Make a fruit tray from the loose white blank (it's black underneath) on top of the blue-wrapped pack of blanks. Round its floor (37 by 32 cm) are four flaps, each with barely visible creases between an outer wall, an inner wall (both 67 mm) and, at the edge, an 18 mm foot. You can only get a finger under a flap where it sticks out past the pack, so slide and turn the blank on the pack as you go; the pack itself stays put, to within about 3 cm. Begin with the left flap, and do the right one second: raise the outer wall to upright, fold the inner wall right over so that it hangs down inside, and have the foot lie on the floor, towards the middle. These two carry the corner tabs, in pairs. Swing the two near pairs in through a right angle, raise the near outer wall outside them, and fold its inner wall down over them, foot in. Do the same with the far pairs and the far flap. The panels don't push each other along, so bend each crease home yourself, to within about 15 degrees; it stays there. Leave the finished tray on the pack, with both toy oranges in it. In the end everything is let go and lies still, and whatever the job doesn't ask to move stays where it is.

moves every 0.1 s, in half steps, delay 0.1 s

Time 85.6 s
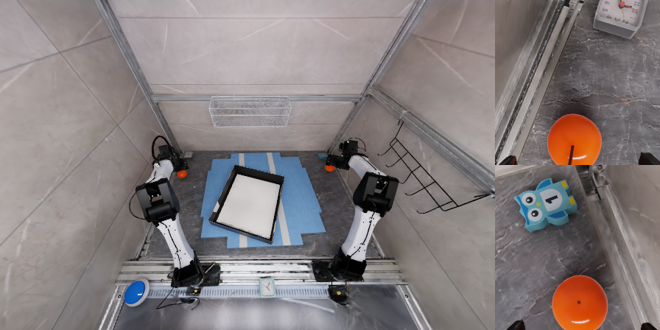C550 R641680406519581556595499469080 L392679392479581555593498537079

R509492513508496500500
R506496508506496500500
R503498505
hold
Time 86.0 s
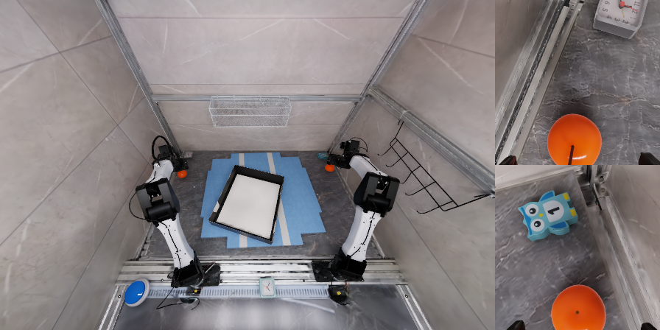C550 R642679407518578560596500470080 L392679392479581555593498537079

R496504499
R497506497
R497506495
R497506495
R497506495
R497506495
R499504496
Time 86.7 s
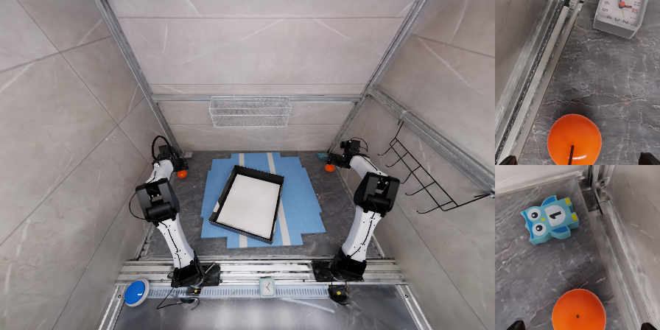C550 R642679408518578560596500471080 L392679392479581555593498537079

hold
hold
hold
R499532502 L497532503
R501564504 L494564507
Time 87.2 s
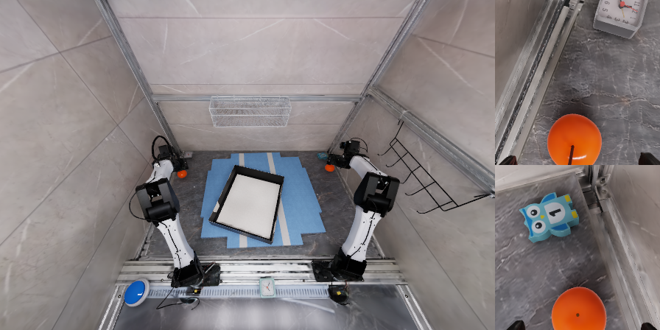C550 R642680407518578560596500471080 L392679392479581555593498537079

R502586507 L493590510
R505592510 L493610508
R507572512 L494596507
R506546516 L493568508
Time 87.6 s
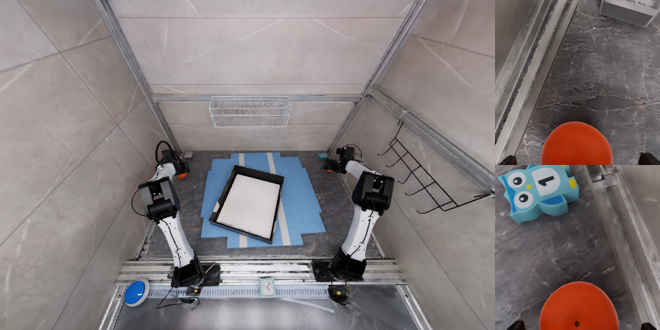C550 R642695406517581556596500471080 L391692393480582553593498538079

R507514519507500498500 L495534509
R506498516507502498500 L498516508
R505496512 L501512502
R503494511 L502516499
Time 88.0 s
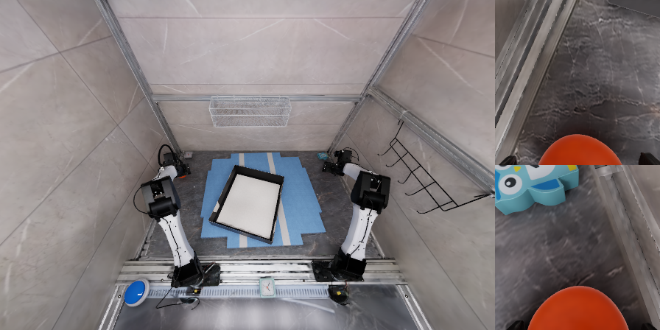C550 R642697407518580558596500471080 L390694394479581555593498538079

R504496509 L504518495
R504498507 L504518495
R504496507 L504516495
R504498507 L502508499
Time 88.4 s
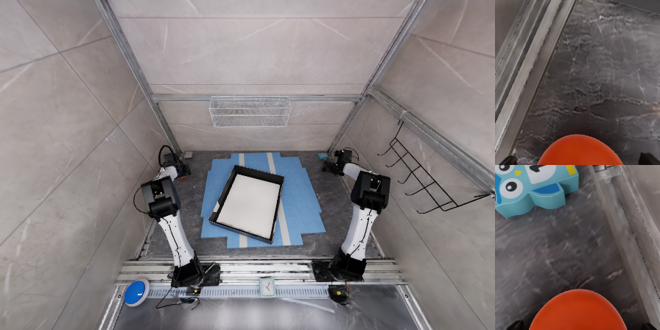C550 R642697407518579558596500471080 L390696394479581555593498538079

R503496505 L501504502
R503492505
R501490504 L502504501
R501492504 L502504499
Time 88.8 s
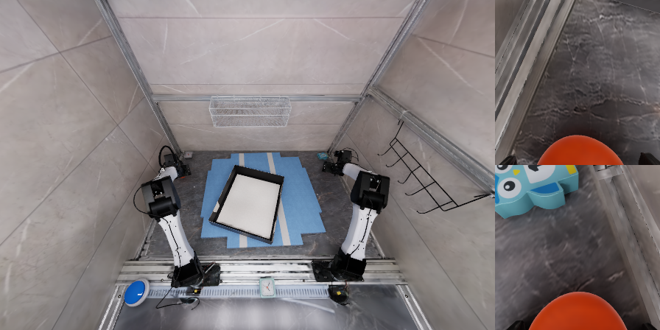C550 R642698408518579558596500471080 L390696394479580556593498538079

R501494502 L502504499
hold
hold
hold
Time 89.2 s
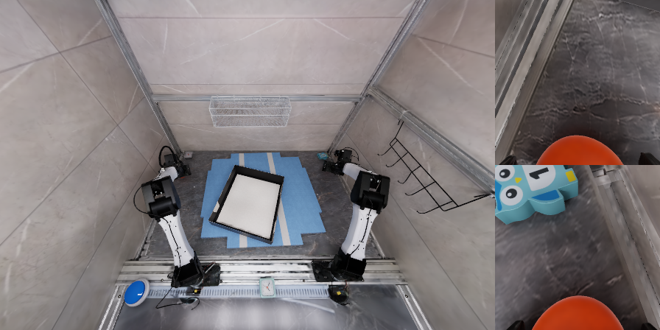C550 R643697408518579559596500471080 L390696394479580556593498537079

R501500498500500500460 L501502498498500499461
R501500498500500500460 L501502498500500500461
R498500499500500500479 L500500500500500500478
R498500499500498500494 L500500500500500500492
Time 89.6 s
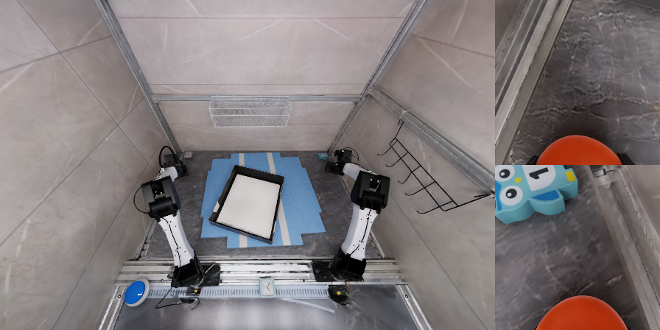C550 R643697408518579559596500471047 L390697394479581555593498537048

R501500498500500500493 L500498500500500500492
R501500498500500500493 L500498500500500500492
R494474498 L502472499
R493446496500498500504 L506446495
R480394490 L518396487
R469344485502500501490 L528342481
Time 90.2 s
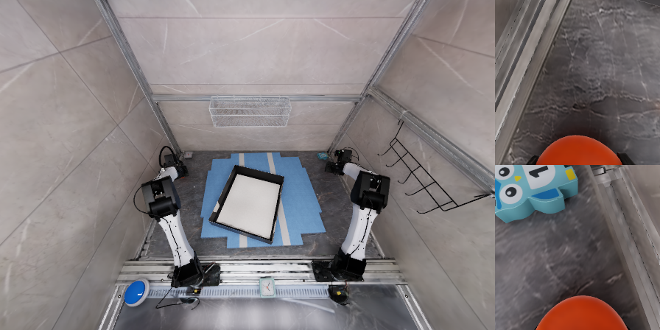C550 R642696408517580557596500471047 L391697393480582553593498537048

R437312473 L551306467
R409304463507500498504 L570288460509498505490
R372358444498492499500 L608334436503506503490
R353422426485484500500 L629396413491512502490
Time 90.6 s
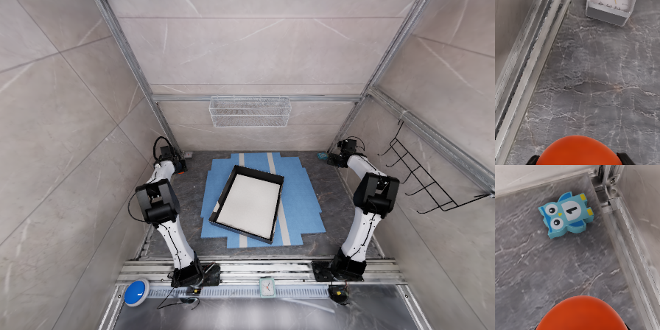C550 R631669406518576562596501472047 L400671389481580557594498535048

R347482412475480501490 L638460390480514498490
R347512402468478501490 L635486387476514497490
R351512403469478499504 L630486388478514498490
R355496406473478499500 L627474391483514501490
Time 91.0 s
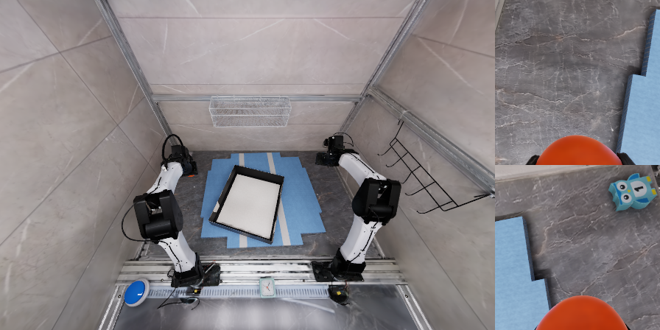C550 R605668395509584554599499486047 L424670373490587548597499523048

R356484408477476500500 L627466393485514502490
R356484406477476500490 L625468393485514500490
R359488403475478499490 L624474390484514499490
R360494401474478497504 L622480388483512501490
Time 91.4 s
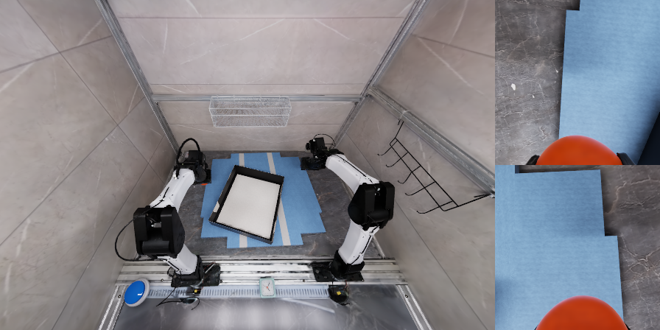C550 R579667385500588547600498502047 L447668358497591542600499510048

R362492402474478497500 L621482385481512501490
R363484406476478497500 L619484385481512501490
R365482413476478497490 L610500386485506502490
R366494415474478497490 L605516389487502502490
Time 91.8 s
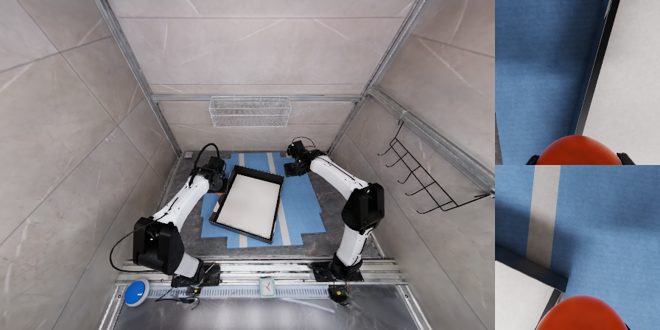C550 R553664372493592538598500518047 L470667343504594533600498496048

R371528413473484494504 L571564414493496504490
R376554410475490493500 L539598445497490503490
R414598425479498492500 L506602479503486503490
R448628450487504494490 L498580508512486501490
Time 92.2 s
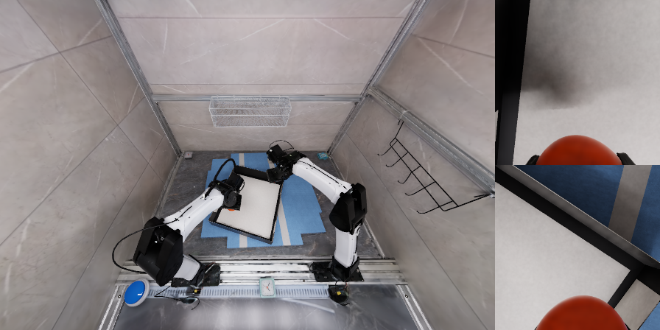C550 R530669360490595529596501529047 L480684328502597523600499493048

R488628476493508494490 L503550526517490499490
R505616497497508495504 L505532526515492498490
R502576509 L503518524515494500490
R499550510 L501516517510494501490
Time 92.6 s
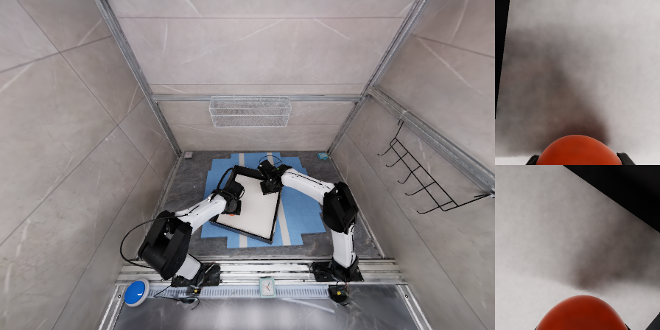C550 R528688356493597525596500527047 L480692330503596526600498496048

R503538505502502499490 L497508510508496502490
R506540500 L496504507506496502490
R510536495497502495531 L496502505505496504530
R513530491495502494532 L495502503503496503530
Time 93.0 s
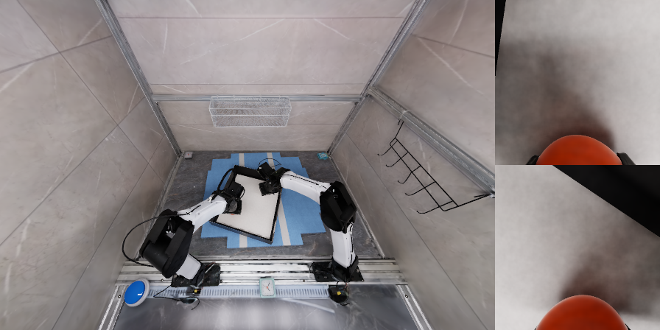C550 R527691358491596528596501526057 L481693331504596529600497496057

R513522491495502494521 L494502500503496505520
R513518491495502494500 L492498500503496505500
R514518487496500493500 L494496500
R514520487494500492500 L496496499
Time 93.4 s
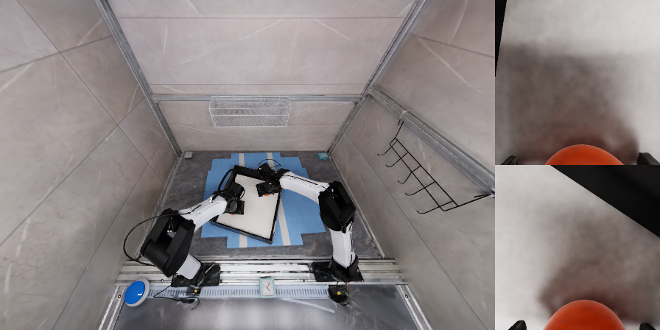C550 R527692359491595528596502526078 L480694331502596529600499497077

R514466487494500492500 L498440499
R510408493495500494500 L499386498
R512354495 L491334502
R513324498 L485308500
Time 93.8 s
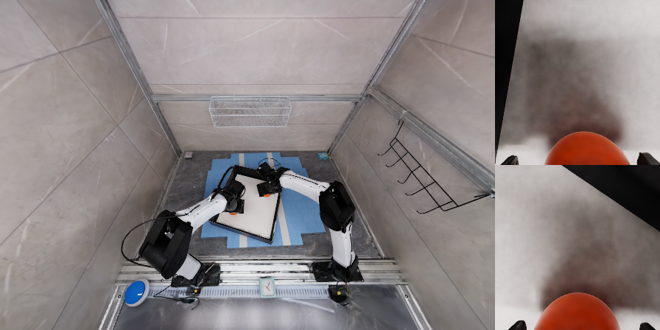C550 R527688358493596526597500526078 L480686332501596529600500498077

R563344483 L430346482
R610366472 L378392467488502505500
R654406465495500494500 L349440460485502508500
R668436466 L365458463486508504500
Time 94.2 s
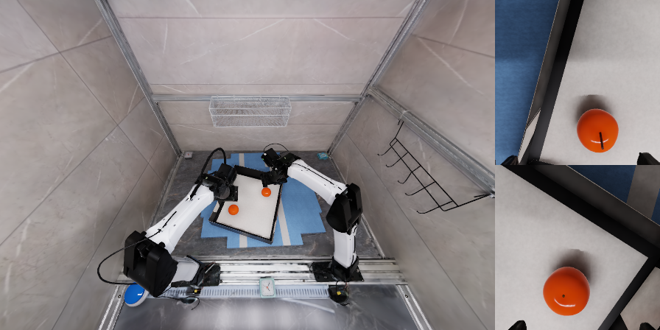C550 R535667359493596528597500524078 L470663334500594534600499503077

R665460463496492499500 L413468471492516500500
R653466467498488501500 L445474480495518496500
R643464473501486502500 L479476488498518493500
R640462476505484504500 L498478493502514494500
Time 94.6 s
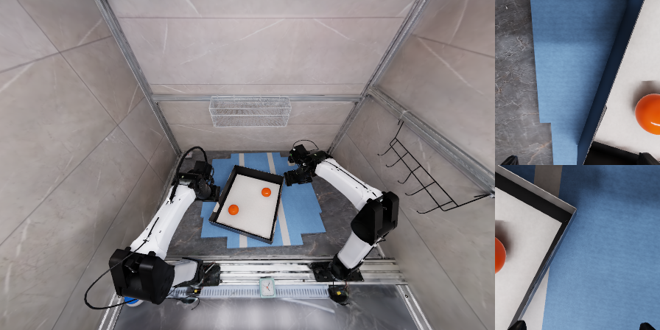C550 R567663356497597524598498519078 L452660331497596528600502503077

R624462476505484504500 L507476496504512493500
R611464478505482504500 L509476496504508493500
R575470480505482506500 L509476498504506493500
R548476479503482505500 L507476498504506493500
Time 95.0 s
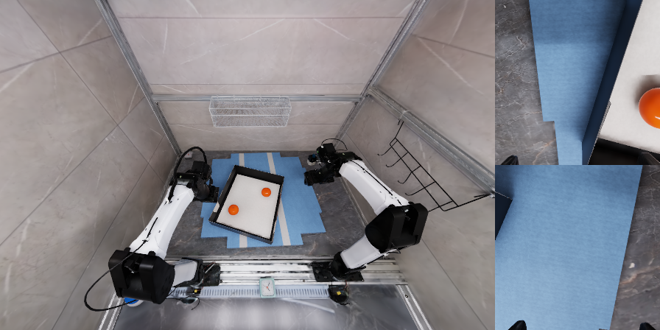C550 R589660355497597526598498518078 L452660330499596528600501500077

R516480480503482505500 L504480499504504495500
R497478482503484505500 L502488499
R490478483503488505500 L501496498
R490478483503490505500
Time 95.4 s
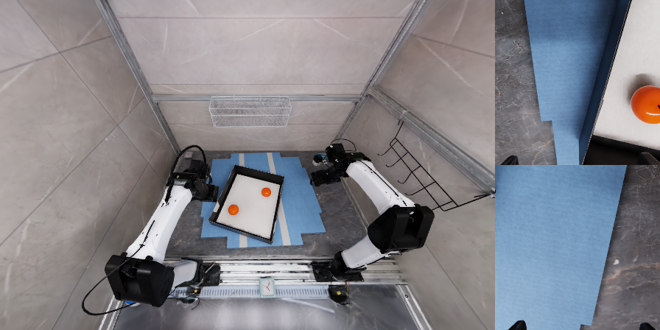C550 R592660354496597525598499522078 L453657330502595530600499498077

R490478485503492505500
R490478485503492505500
R493480488503494503500
R494486492
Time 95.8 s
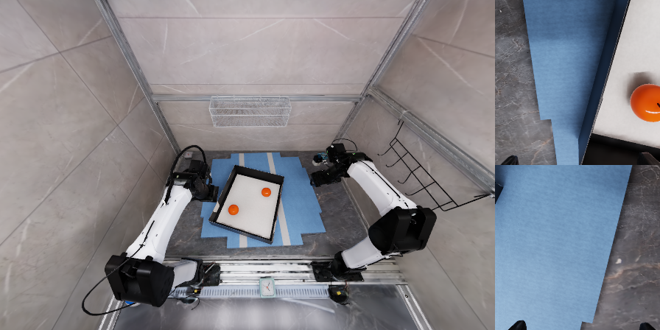C550 R591658353494596526597500525078 L453657330502596529600499498077

R497494497
hold
hold
hold
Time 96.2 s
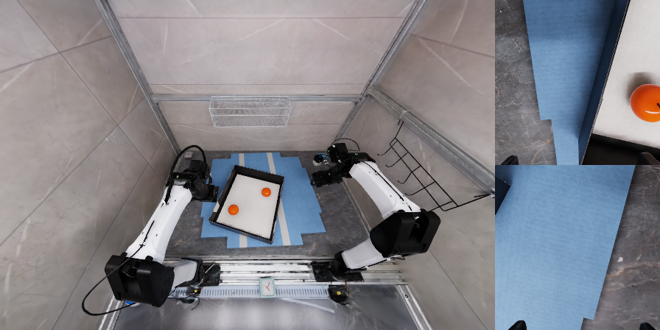C550 R591657352493596526597500526078 L453657330502596529600499498077

hold
hold
hold
hold
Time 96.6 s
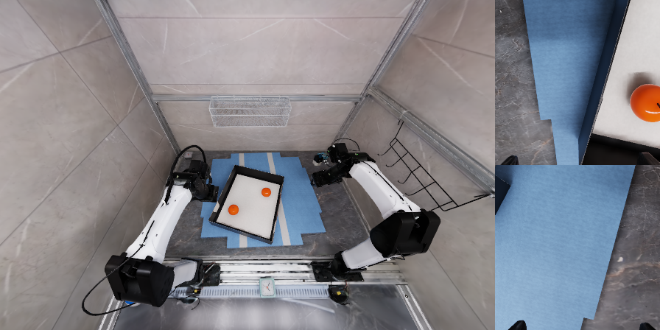C550 R591657352493596526597500526078 L453657330502596529600499498077

hold
hold
hold
hold
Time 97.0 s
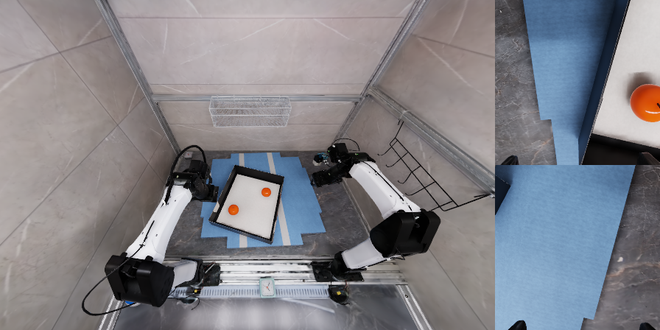C550 R591657352493596526597500526078 L453657330502596529600499498077

hold
hold
hold
hold
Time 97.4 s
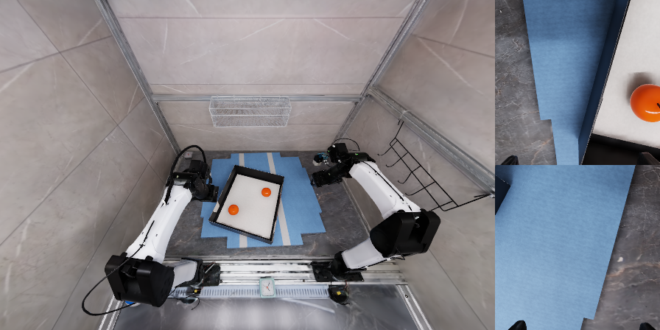C550 R591657352493596526597500526078 L453657330502596529600499498077

done
